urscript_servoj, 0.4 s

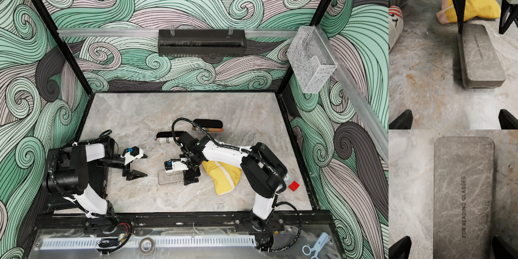R joints 49 103 65 -39 -19 -49, 199 5 51, -10 38 -92, 98 18 -3, 88. L joints 8 97 40 -38 60 89, 237 184 56, 6 -87 -50, -99 -12 10, 89. Camera -162 -30 933, 56 -1 -83, -2 -100 1
servoj([0.8498, 1.7976, 1.1385, -0.6877, -0.3394, -0.8607]) # right
rq_move(13) # right
servoj([0.1339, 1.6862, 0.6970, -0.6650, 1.0438, 1.5558]) # left
rq_move(11) # left

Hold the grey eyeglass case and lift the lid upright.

servoj([0.8394, 1.7855, 1.1349, -0.6935, -0.3062, -0.8631]) # right
rq_move(10) # right
servoj([0.0241, 1.4015, 0.2630, -0.1139, 1.0839, 1.2184]) # left
rq_move(10) # left
